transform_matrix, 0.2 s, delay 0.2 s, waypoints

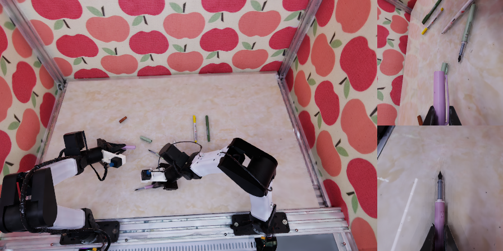R 163 79 14, -13 69 -71, 98 19 0, 10. L 299 204 78, 46 -76 -45, -63 7 -77, 16. Camera -137 -44 913, 53 -2 -84, -5 -100 -1
right matrix: -0.135 0.983 -0.128 0.163 0.695 0.186 0.694 0.079 0.706 0.004 -0.708 0.014; gripper: 0.010
left matrix: -0.620 -0.632 0.465 0.299 -0.642 0.069 -0.764 0.204 0.450 -0.772 -0.448 0.078; gripper: 0.016

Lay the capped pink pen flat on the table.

right matrix: -0.132 0.981 -0.141 0.163 0.703 0.193 0.684 0.079 0.699 -0.009 -0.715 0.044; gripper: 0.000
left matrix: -0.627 -0.629 0.460 0.299 -0.636 0.072 -0.768 0.203 0.450 -0.774 -0.445 0.078; gripper: 0.000
